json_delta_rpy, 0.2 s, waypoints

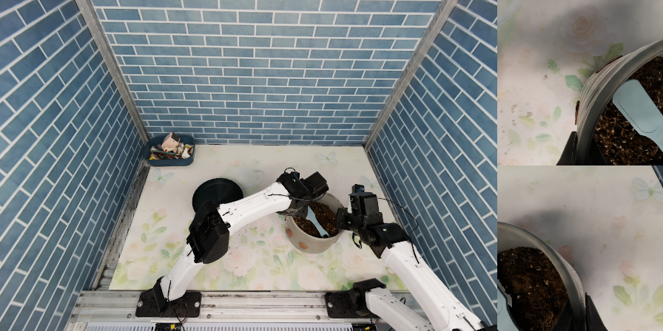R 258 -287 154, 65 -6 -76, -16 -99 -5, 12. L 282 -97 150, 35 -9 -93, -18 -98 3, 10. Camera -130 62 889, 64 -1 -77, 0 -100 2

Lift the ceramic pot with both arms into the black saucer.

{"right": {"position": {"x": 6.0, "y": 10.5, "z": 41.4}, "rotation": {"roll": 0.6, "pitch": -0.4, "yaw": -0.1}, "grip": 0.00}, "left": {"position": {"x": 0.7, "y": 10.1, "z": 41.4}, "rotation": {"roll": -0.6, "pitch": 0.2, "yaw": 0.9}, "grip": 0.00}}
